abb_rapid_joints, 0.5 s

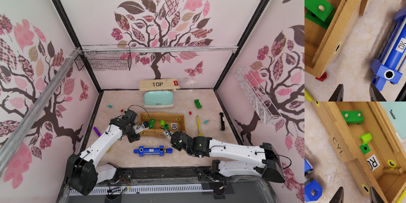R joints 67 67 45 -32 29 -5, 192 -65 147, 65 28 -71, 72 -54 44, 36. L joints -24 72 54 -58 12 39, 209 170 121, 13 -29 -95, -91 -42 0, 35. Camera -128 71 888, 64 -1 -77, -2 -100 -1
T_ROB_R: MoveAbsJ [67.0,67.4,45.3,-32.2,29.1,-5.0], vmax, fine, tool0;
T_ROB_R: g_MoveTo 35.5;
T_ROB_L: MoveAbsJ [-24.4,72.0,54.1,-58.0,12.4,39.0], vmax, fine, tool0;
T_ROB_L: g_MoveTo 34.7;

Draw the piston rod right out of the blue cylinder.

T_ROB_R: MoveAbsJ [79.4,61.7,29.2,-18.3,35.2,-20.5], vmax, fine, tool0;
T_ROB_R: g_MoveTo 36.2;
T_ROB_L: MoveAbsJ [-24.2,62.9,40.4,-57.1,22.7,62.4], vmax, fine, tool0;
T_ROB_L: g_MoveTo 35.5;
